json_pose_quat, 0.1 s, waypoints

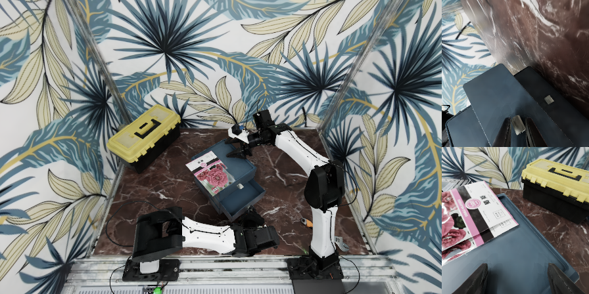R 409 15 236, -4 90 -44, 100 7 5, 68. L 190 -70 118, 85 -21 -48, -33 49 -81, 14. Camera -114 62 894, 63 -2 -78, -1 -100 1
{"right": {"position": [0.409, 0.015, 0.236], "rotation": [0.374, -0.568, -0.629, -0.376], "gripper": 0.068}, "left": {"position": [0.190, -0.070, 0.118], "rotation": [0.391, -0.384, 0.769, -0.329], "gripper": 0.014}}

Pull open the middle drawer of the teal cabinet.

{"right": {"position": [0.408, 0.015, 0.219], "rotation": [0.375, -0.590, -0.622, -0.352]}, "left": {"position": [0.124, -0.111, 0.117], "rotation": [0.384, -0.383, 0.774, -0.326], "gripper": 0.000}}
